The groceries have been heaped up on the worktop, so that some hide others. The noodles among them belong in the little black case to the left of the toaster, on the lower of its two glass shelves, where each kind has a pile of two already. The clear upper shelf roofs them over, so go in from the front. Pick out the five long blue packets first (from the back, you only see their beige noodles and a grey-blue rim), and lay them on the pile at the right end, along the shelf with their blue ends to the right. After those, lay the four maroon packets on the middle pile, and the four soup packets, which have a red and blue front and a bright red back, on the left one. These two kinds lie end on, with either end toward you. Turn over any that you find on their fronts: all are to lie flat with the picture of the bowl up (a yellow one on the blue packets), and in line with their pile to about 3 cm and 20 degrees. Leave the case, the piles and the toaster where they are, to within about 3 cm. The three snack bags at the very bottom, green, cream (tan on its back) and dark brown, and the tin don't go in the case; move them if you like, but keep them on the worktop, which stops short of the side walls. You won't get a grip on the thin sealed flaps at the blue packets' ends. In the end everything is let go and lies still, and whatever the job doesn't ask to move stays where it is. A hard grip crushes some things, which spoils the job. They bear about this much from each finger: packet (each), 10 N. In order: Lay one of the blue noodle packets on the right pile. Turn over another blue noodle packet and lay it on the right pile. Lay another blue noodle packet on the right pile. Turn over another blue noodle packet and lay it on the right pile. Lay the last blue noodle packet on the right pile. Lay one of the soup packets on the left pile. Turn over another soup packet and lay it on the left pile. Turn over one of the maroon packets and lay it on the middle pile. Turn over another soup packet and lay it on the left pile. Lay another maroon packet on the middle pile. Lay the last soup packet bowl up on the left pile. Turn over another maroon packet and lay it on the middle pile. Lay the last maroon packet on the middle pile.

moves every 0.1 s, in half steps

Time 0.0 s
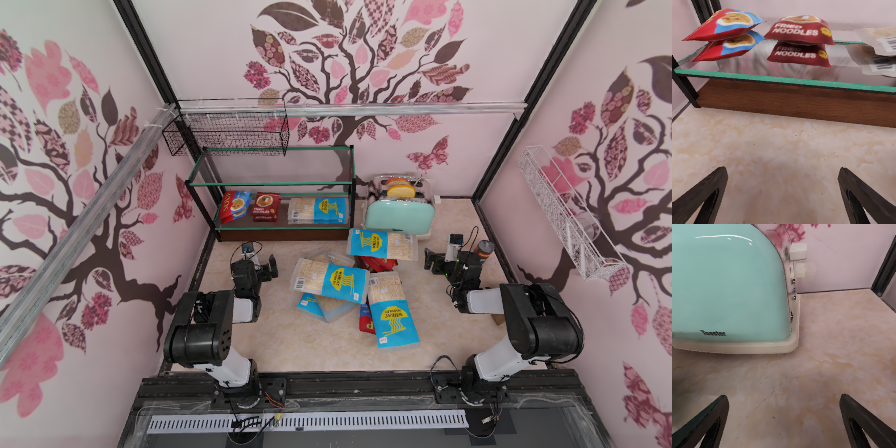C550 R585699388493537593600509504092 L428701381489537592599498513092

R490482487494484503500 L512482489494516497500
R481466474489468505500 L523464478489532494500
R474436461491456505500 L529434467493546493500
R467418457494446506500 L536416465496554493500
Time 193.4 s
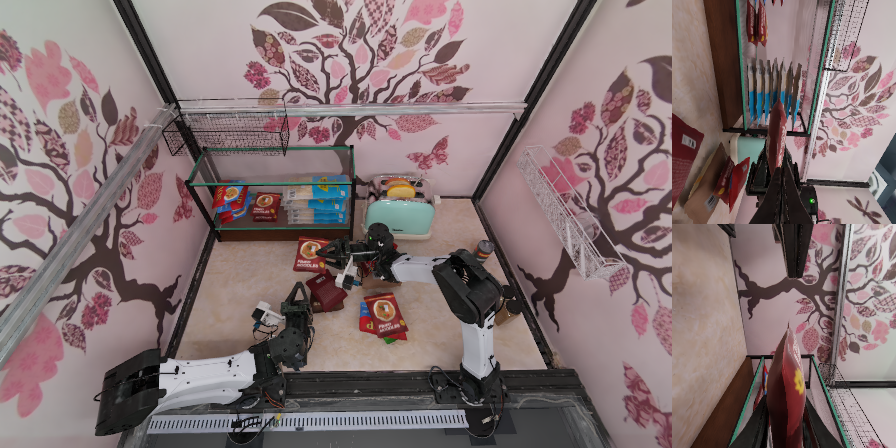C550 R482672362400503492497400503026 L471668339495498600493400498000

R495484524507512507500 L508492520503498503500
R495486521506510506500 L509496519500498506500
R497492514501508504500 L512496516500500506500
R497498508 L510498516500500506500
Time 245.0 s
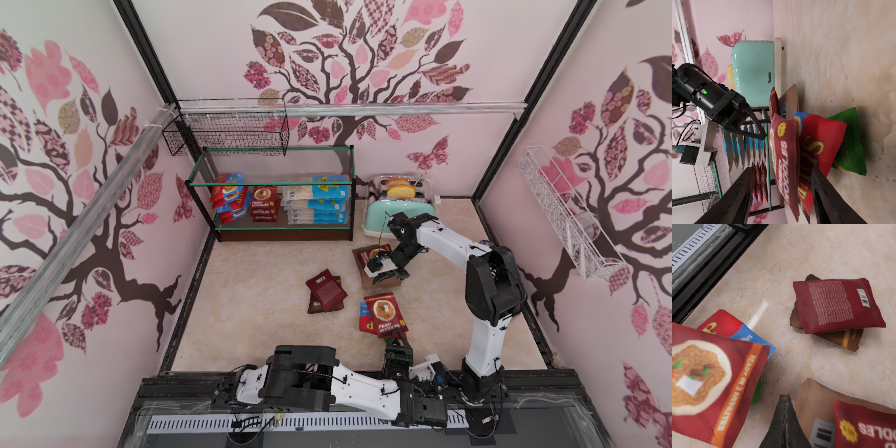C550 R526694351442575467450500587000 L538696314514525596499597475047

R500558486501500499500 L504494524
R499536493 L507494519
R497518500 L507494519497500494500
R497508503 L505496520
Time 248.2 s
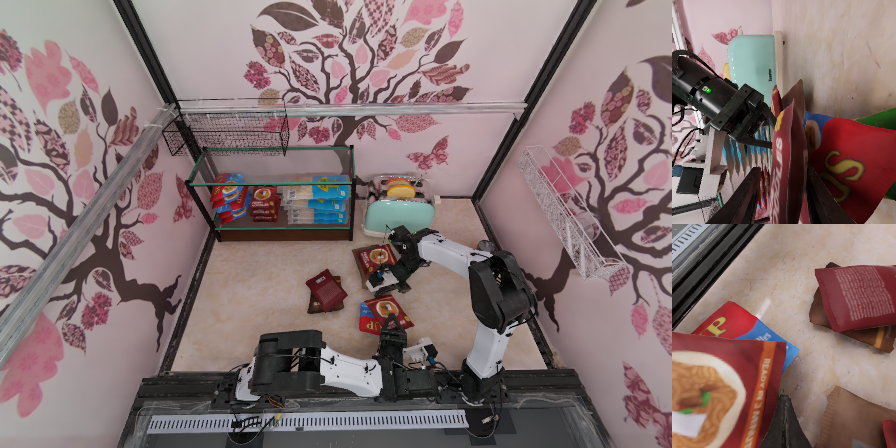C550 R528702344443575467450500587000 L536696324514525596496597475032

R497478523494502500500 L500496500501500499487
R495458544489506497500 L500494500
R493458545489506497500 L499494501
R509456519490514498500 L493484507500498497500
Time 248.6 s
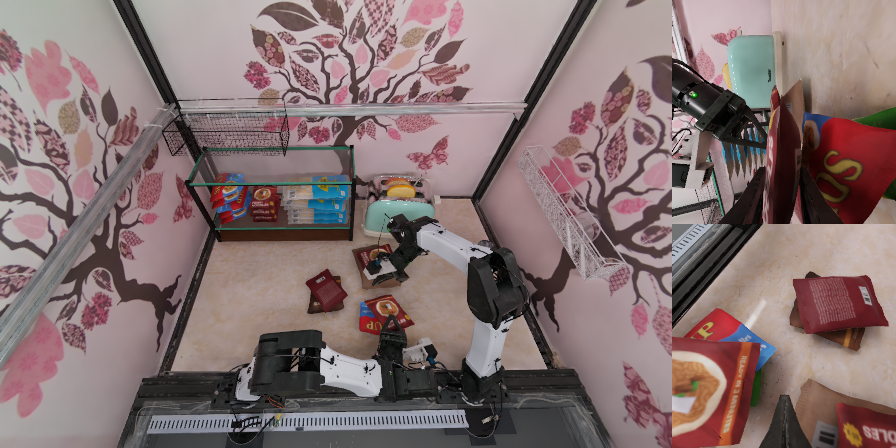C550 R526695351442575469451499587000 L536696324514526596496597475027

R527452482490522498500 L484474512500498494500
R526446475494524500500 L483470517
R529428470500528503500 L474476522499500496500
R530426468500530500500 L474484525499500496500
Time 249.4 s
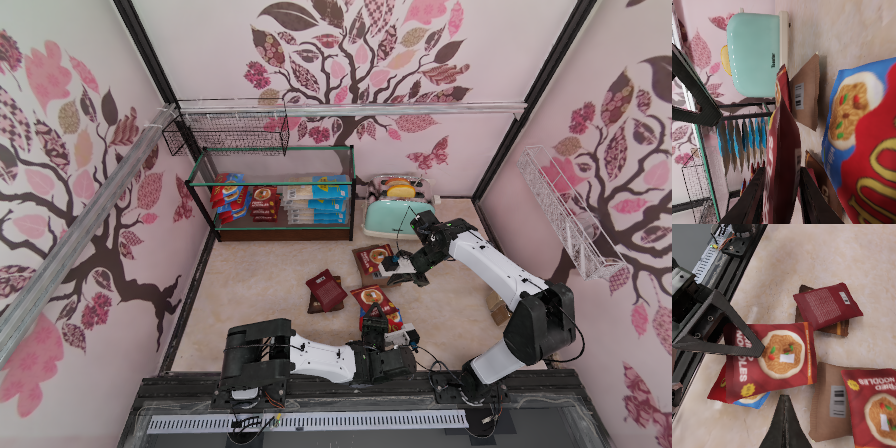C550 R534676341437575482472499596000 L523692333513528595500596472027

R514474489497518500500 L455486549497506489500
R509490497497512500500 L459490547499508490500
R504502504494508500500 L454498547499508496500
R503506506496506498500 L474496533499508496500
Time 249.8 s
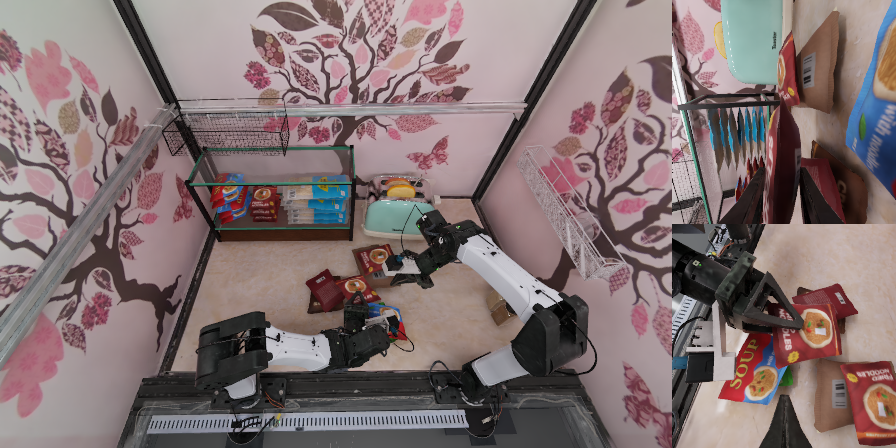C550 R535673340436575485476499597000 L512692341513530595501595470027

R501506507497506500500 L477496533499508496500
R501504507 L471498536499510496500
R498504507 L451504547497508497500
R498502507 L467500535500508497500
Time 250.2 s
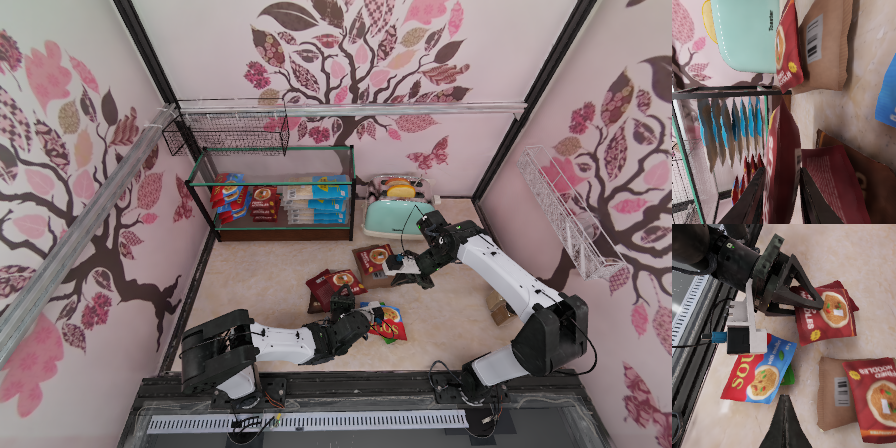C550 R536674340436575485478500598000 L502693347513532594500595468027

R497502506 L475496532502510496500
R498502504 L472496535499512496500
L457498544499512496500
L470494535500510497500
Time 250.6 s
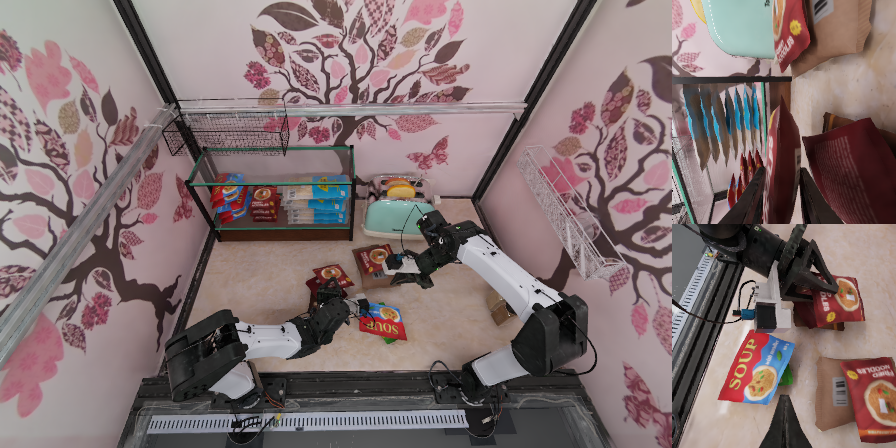C550 R536674341436575486479500598000 L494694352513534593499594466027

L475494532500514497500
L471496533500516497500
L454498541500516497500
L472494532500512497500
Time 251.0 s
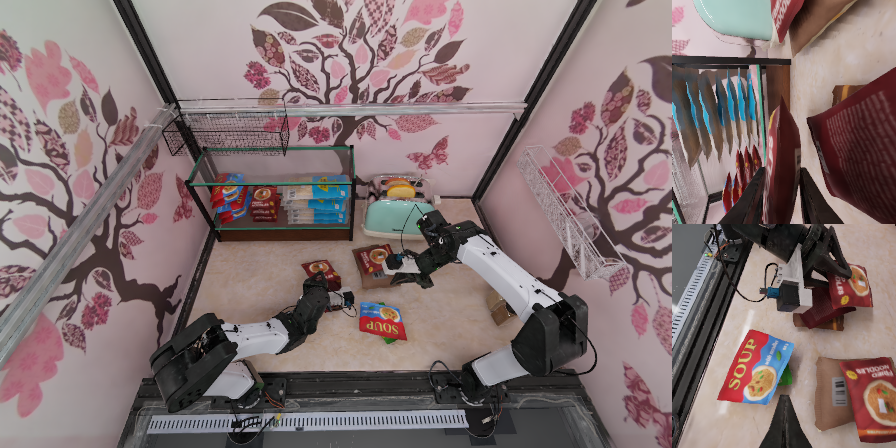C550 R535674341436575486479499598000 L482695359513537592498593463027

L480492528500518497500
L475490529500520497500
L453492534497520497500
L444486531499522499500
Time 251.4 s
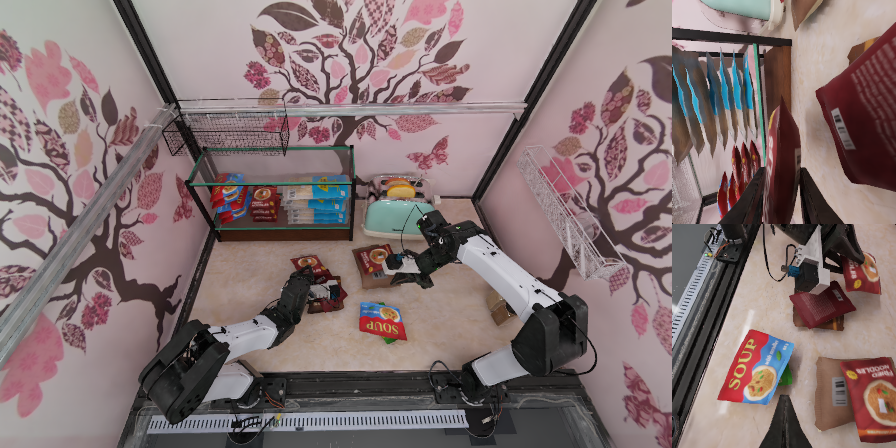C550 R536674341436575486479500598000 L472695365515538591497592462027

L450480523496528498500
L457480513496532498500
L462476506496536498500
L466470502494538497500
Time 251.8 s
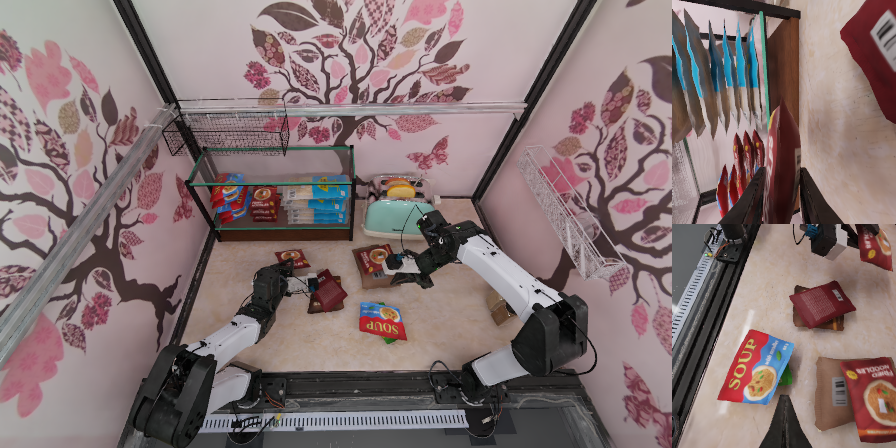C550 R536674341436575486479500598000 L458691368519540590496592460027

L469462502496540496500
L476446515502540496500
L480436522506540494500
L481434526506538494500
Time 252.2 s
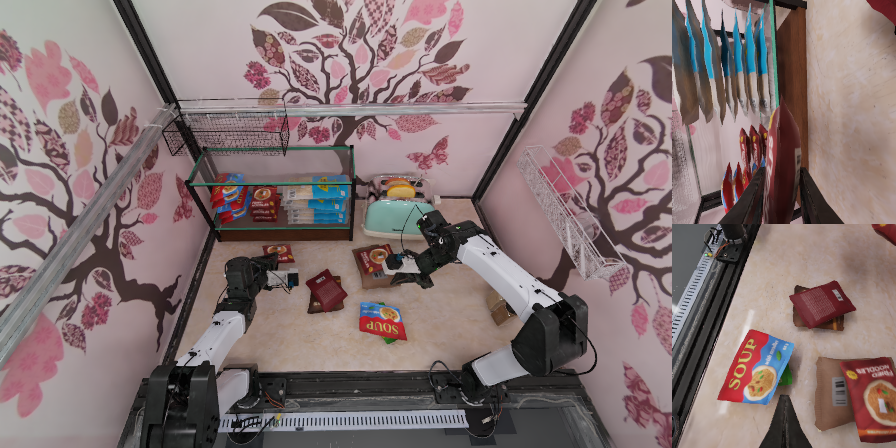C550 R536674341436575486479500598000 L448685370527540588494591460027

L494450520504534496500
L495460532506528497500
L491468545506524497500
L476462562507518499500
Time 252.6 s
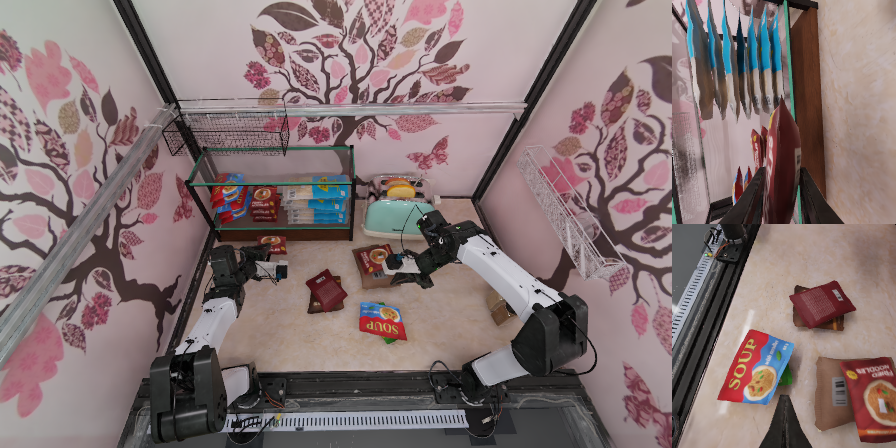C550 R536674341436575486479500598000 L441679375535538586492592462027

L480462552508514500500
L485458556510514499500
L486464563507516499500
L477464580507516499500
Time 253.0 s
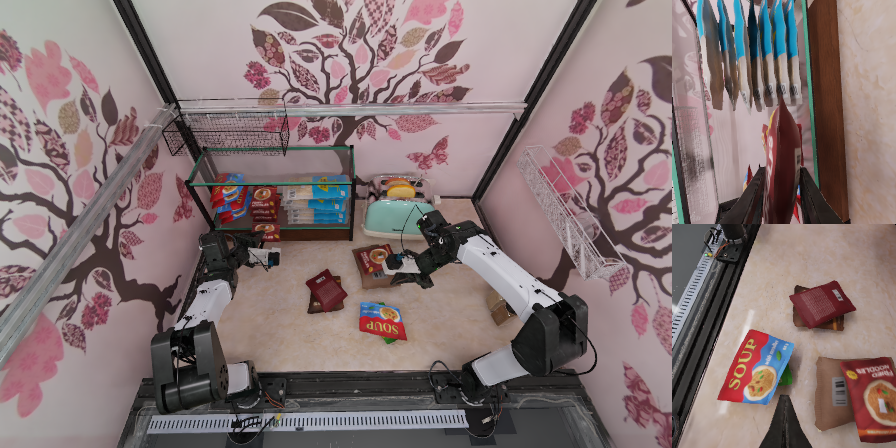C550 R536674341436575486479500598000 L437674383536536586491593465027

L483472563507514499500
L489474563506514497500
L491474566506516497500
L487472576506516497500
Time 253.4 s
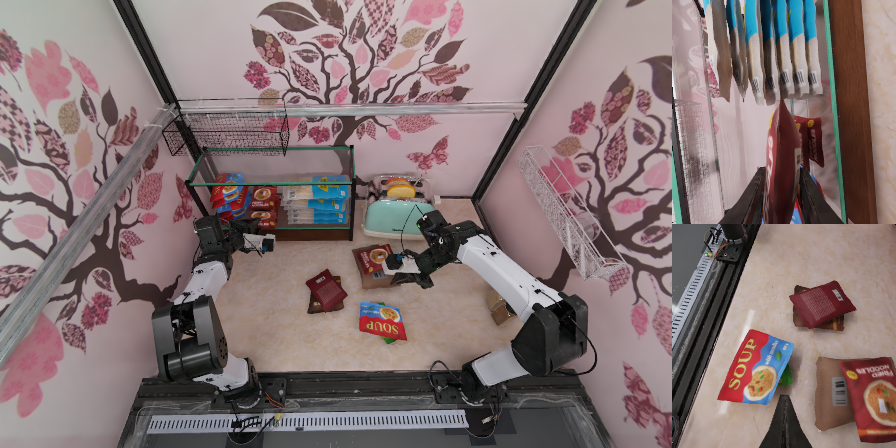C550 R536674341436575486479500598000 L432669395538533586489594468027

L487478568504514496500
L493484554504512496500
L499490542502512496500
L501492538502512496500
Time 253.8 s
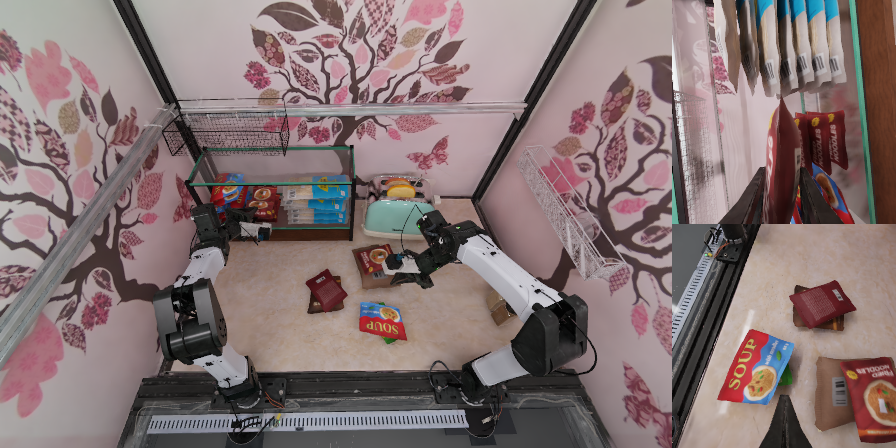C550 R536674341436575486479500598000 L429666403540532586489595470027

L499494534502512496500
L501496530502510496500
L501498527502510496500
L502498526502510496500
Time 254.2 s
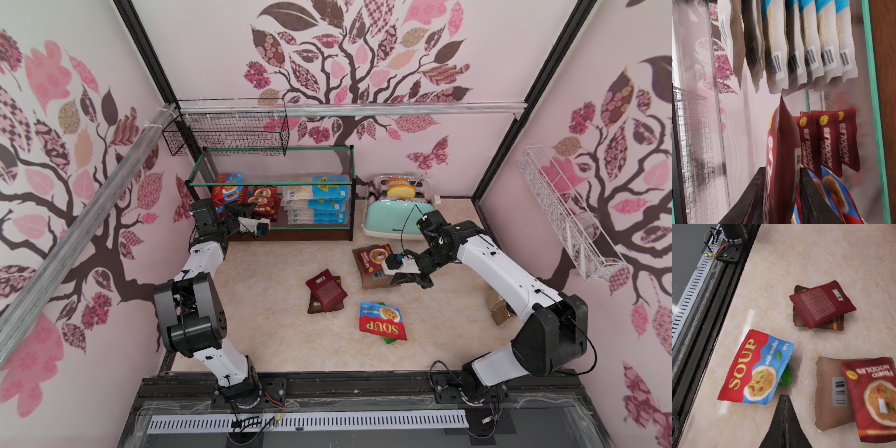C550 R536674341436575486479500598000 L428665406542531586489595471027

L501496527502510496500
L501498527500510497500
L504500521500508497500
L504502516500508497500
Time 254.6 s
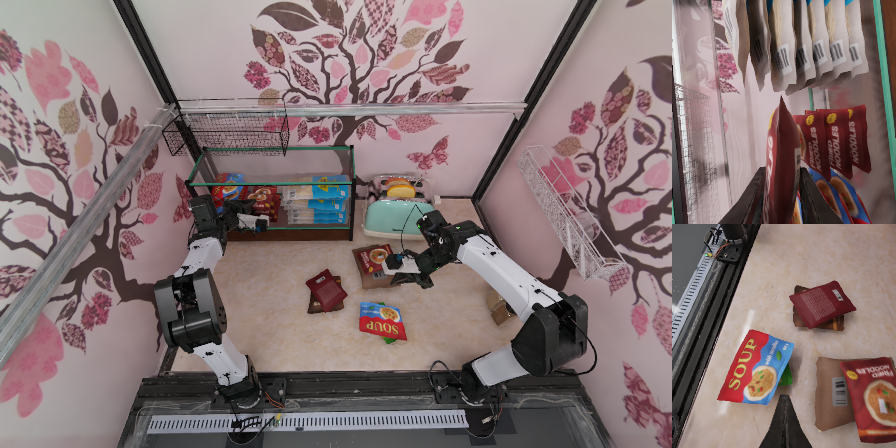C550 R535674341436575486479500598000 L427664409542530585488595472027

L505506511500508497500
L505506511500508497500
L505504511500508497500
L505504511500508497500
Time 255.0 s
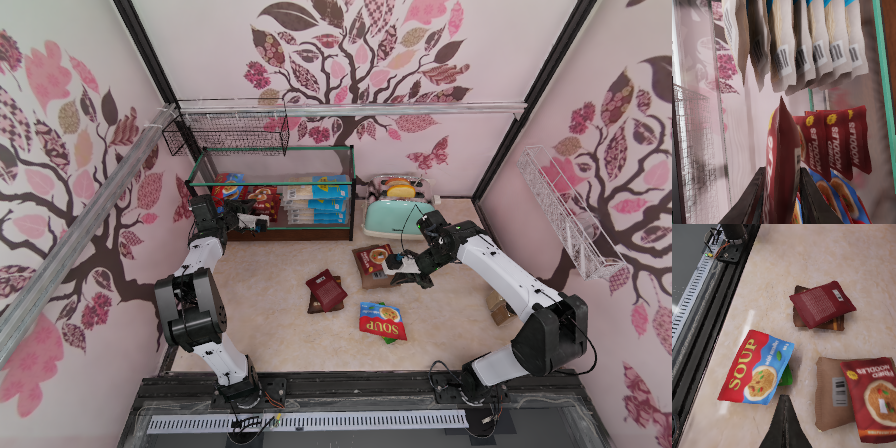C550 R535674341436575486479500598000 L428664409543530585489595472026

L505506509500506497500
L504502504
hold
L501496501
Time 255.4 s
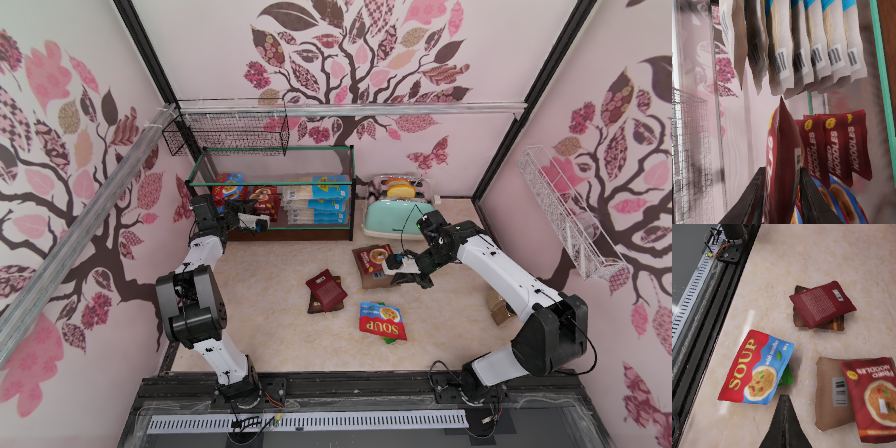C550 R535674341436575486479500598000 L428665410546530584489595472026

hold
hold
hold
L499506531506504500500
L502512557508508500500
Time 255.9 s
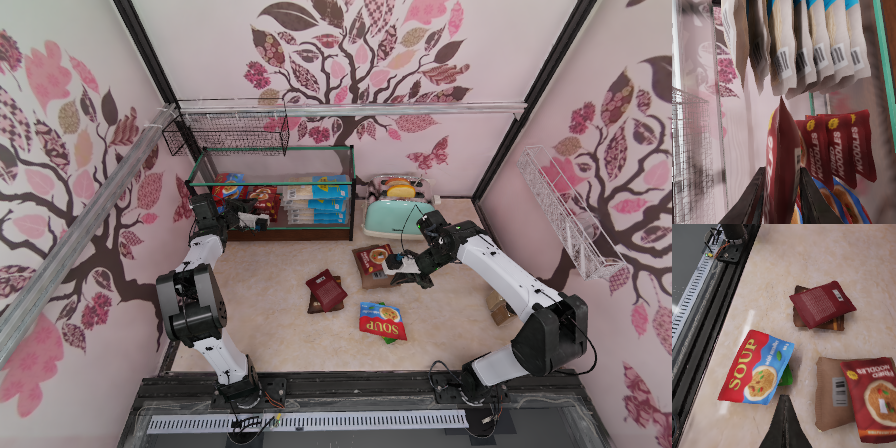C550 R535674341436575486479500598000 L428665412546529584489596473026

L503516567511510500500
L506518558510510499500
L507508545507510499500
L506498538508508500500
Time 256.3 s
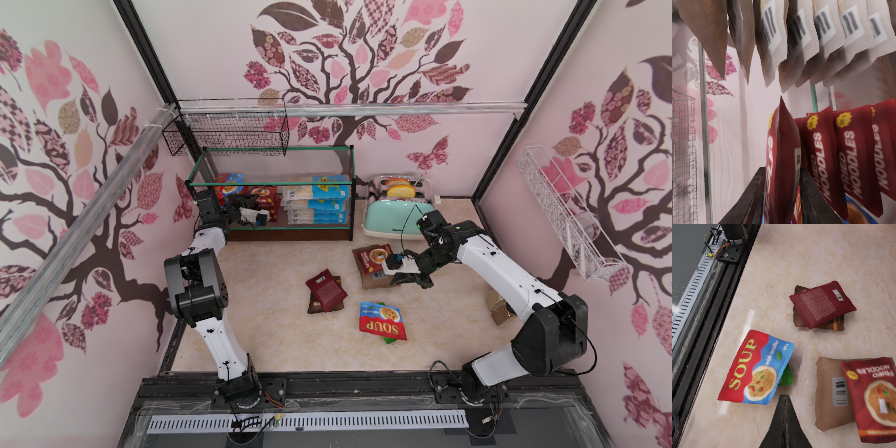C550 R535674341436575486479500598000 L426670422549527583488596476026

L508496531507508499500
L509500521504506499500
L508506517
L508508514
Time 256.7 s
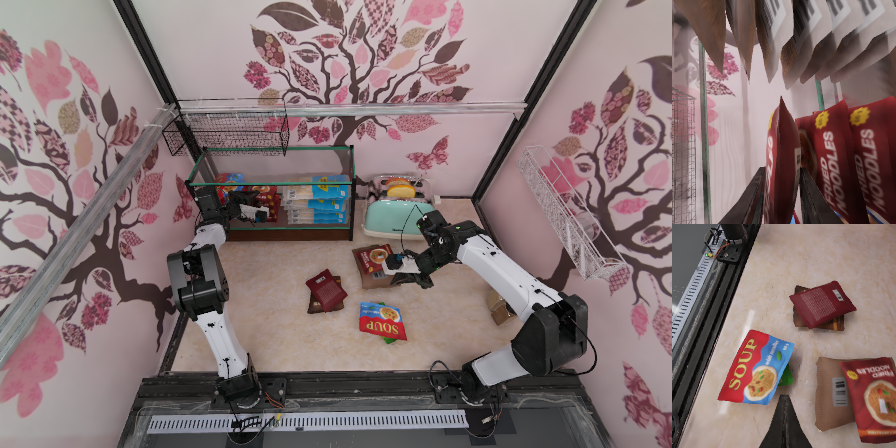C550 R535674341436575486479500598000 L426670426551525582488597478026

L507506516
L505508517500504497500
L505508517
L507508513
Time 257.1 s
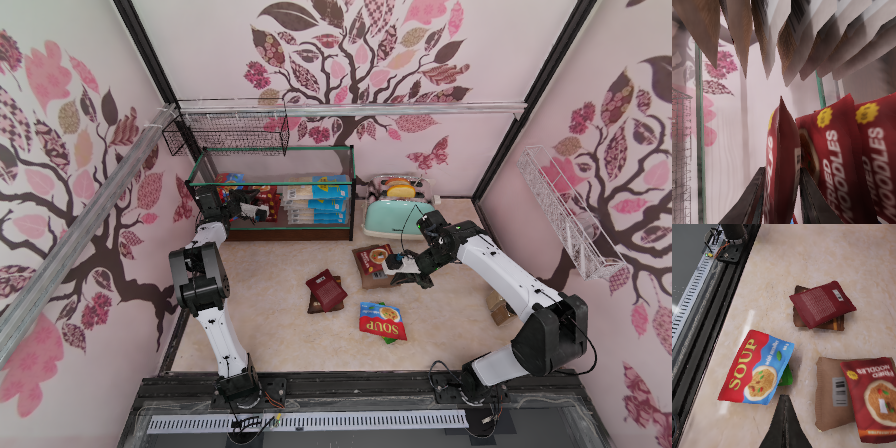C550 R535674341436575486479500598000 L425671428552524582488597479026

L508506506
L510504502
L508504500
L508504500
L508504500
L507504502
L507504502
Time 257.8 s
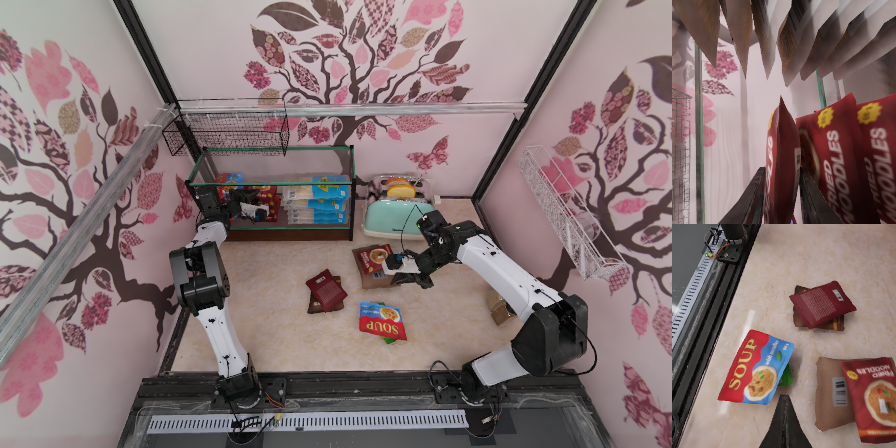C550 R535674341436575486479500598000 L425671429553524582489597479026

L506504500
L506504500
L506504500
L503504500
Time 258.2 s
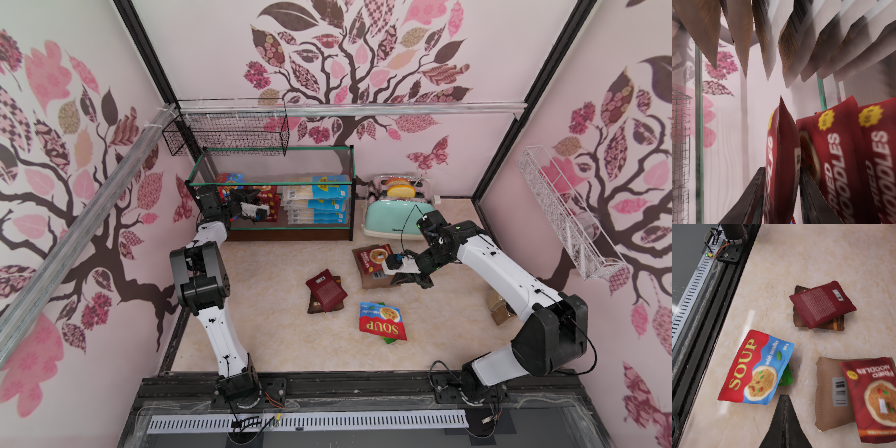C550 R535674341436575486479500598000 L426671429553524581489597479026

L503504500
hold
hold
hold
R517522492496510493500 L500504500499500501514
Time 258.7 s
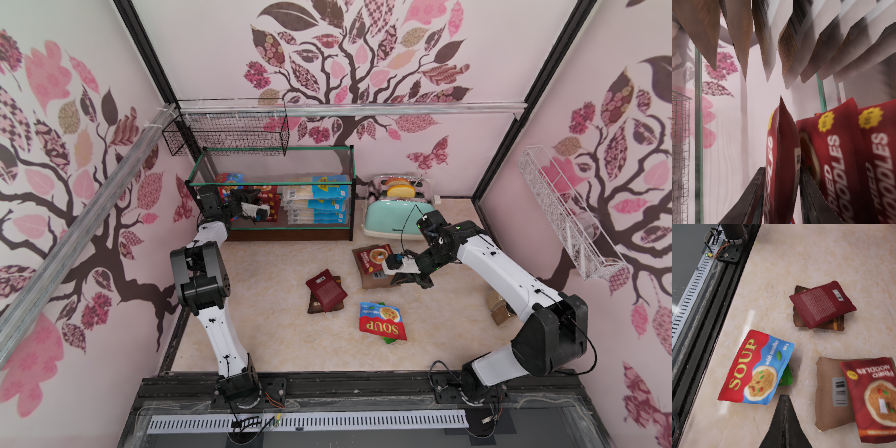C550 R536675340436575486479500598000 L426671429553524581489597479029

R534546481493520484500 L499506499499500501514
R533540485495518486500 L499506499499500501509
R531530489499520484500 L489500471
R530524494500520486500 L477496444500502500500
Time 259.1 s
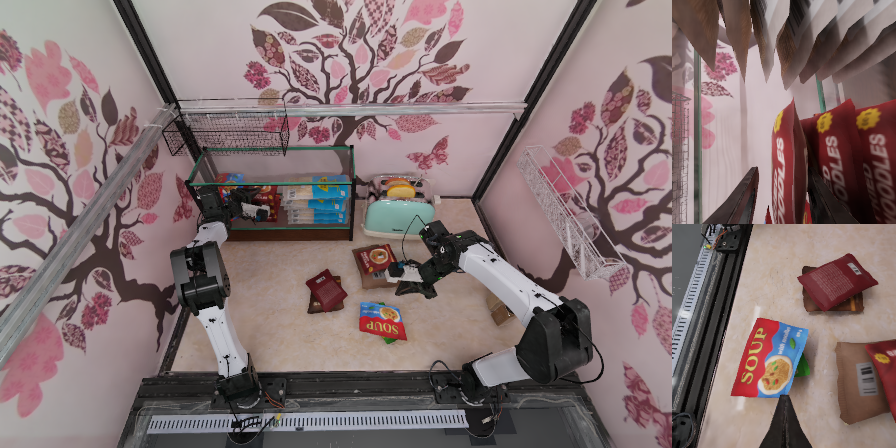C550 R540682336439578484487510599000 L426672428553524581489597479040

R537536484496522482500 L469490419503502500500
R531528489497518486500 L472476424
R530528491499520484500 L474480417503504500500
R533532488498522483500 L482476415504506502500
